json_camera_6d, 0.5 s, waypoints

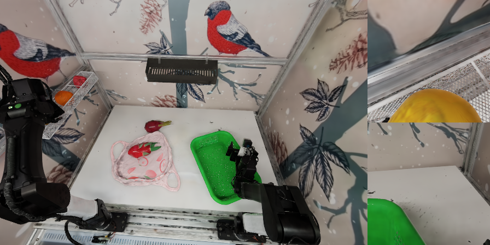R 305 123 773, 26 -62 74, 97 18 -18, 90. L -577 -27 598, -68 6 73, 53 -64 55, 63. Camera 814, 0 -64 -77
{"right": {"position": [0.305, 0.123, 0.773], "rotation": [0.018, -0.762, -0.647, 0.967, 0.178, -0.184], "gripper": 0.090}, "left": {"position": [-0.577, -0.027, 0.598], "rotation": [-0.502, -0.763, -0.407, 0.532, -0.644, 0.550], "gripper": 0.063}}

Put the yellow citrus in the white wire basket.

{"right": {"position": [0.305, 0.123, 0.772], "rotation": [0.018, -0.762, -0.648, 0.967, 0.179, -0.184], "gripper": 0.090}, "left": {"position": [-0.577, -0.030, 0.596], "rotation": [-0.499, -0.759, -0.418, 0.529, -0.649, 0.547], "gripper": 0.023}}
